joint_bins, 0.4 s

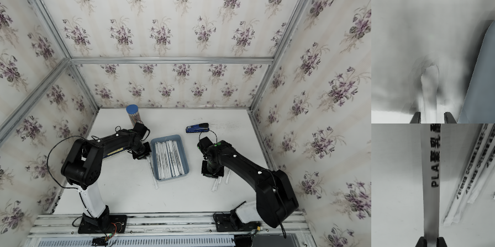R joints 29 83 56 -65 0 40, 192 -192 78, -1 -1 -100, -18 -98 2, 7. L joints -20 108 68 -40 11 -41, 333 151 21, 10 -23 -97, 34 -91 25, 19. Camera -128 -52 861, 64 -2 -76, -2 -100 1

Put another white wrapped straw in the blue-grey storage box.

164 192 192 128 128 106 19 128 128 128 127 128 127 20
